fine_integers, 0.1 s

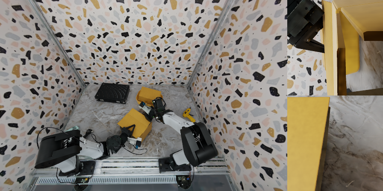R 326 -116 101, 38 62 -69, 85 -53 0, 0. L 219 -43 118, 78 -60 -15, -12 9 -99, 2. Camera -62 -91 791, 64 -3 -77, -3 -100 2
32585,-11583,10052,-22512,-12568,-9698,0,21895,-4272,11811,-9004,18183,-15590,191

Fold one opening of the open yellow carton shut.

33019,-11965,10159,-22378,-12442,-9539,0,21811,-4355,12215,-8726,18370,-15660,0
